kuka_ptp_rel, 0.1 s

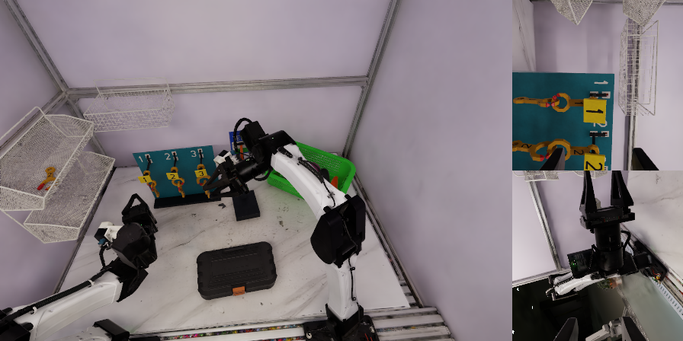R joints 26 111 117 -72 -70 31, 292 27 325, -30 90 -32, -1 -34 -94, 33. L joints -29 65 22 44 -49 -90, 338 262 233, 94 33 0, 0 0 100, 47. Camera -126 -65 822, 69 -5 -72, -8 -100 -1

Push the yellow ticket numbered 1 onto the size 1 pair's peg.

R: GRIP(33.3)
L: PTP_REL {A1 0.09, A2 0.07, A3 0.05, A4 0.02, A5 0.09, A6 0.00}
L: GRIP(48.4)
